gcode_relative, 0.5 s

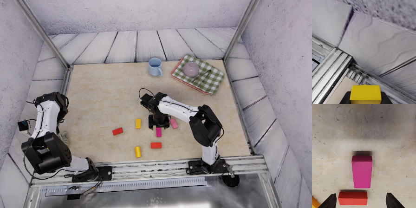R 215 -56 62, -16 0 -99, 0 -100 0, 59. L 161 506 193, -40 72 -56, 87 49 1, 29. Camera -116 -20 955, 48 -3 -88, -6 -100 0

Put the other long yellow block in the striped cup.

T1 G91 G1 X4.9 Y0.4 Z-35.0 A-0.3 B-0.4 C0.0 S51.6
T2 G91 G1 X1.9 Y-5.0 Z-52.3 A0.6 B0.5 C0.2 S18.6
